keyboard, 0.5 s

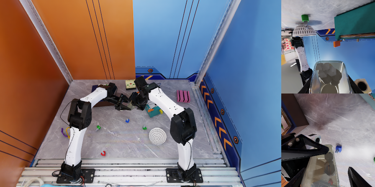R -45 715 515, -45 87 19, 81 49 -33, 69. L -71 742 525, 93 25 -28, 31 -9 95, 45. Camera 879, 0 76 65, 100 0 0

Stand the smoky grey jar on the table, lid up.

R> r1 x1 L> a1 f1 w1 x11
